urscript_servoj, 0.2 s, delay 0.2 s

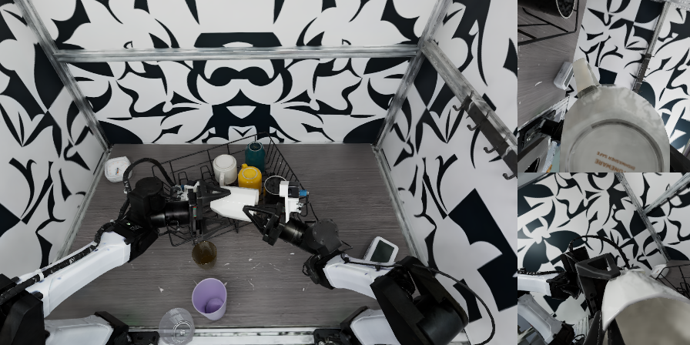R joints 32 78 22 74 -34 43, 248 -37 289, 36 89 27, 83 -18 -52, 8. L joints -28 74 43 18 49 -94, 270 24 261, 22 -96 -16, 28 -10 95, 95. Camera -121 -56 889, 63 -1 -78, -1 -100 0
servoj([0.5642, 1.3661, 0.3907, 1.2963, -0.5993, 0.7569]) # right
rq_move(234) # right
servoj([-0.4806, 1.2911, 0.7518, 0.3099, 0.8595, -1.6425]) # left
rq_move(2) # left

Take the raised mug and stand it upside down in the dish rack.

servoj([0.5643, 1.3629, 0.3899, 1.2997, -0.6009, 0.7546]) # right
rq_move(255) # right
servoj([-0.4763, 1.3671, 0.7962, 0.3943, 0.8575, -1.6626]) # left
rq_move(0) # left
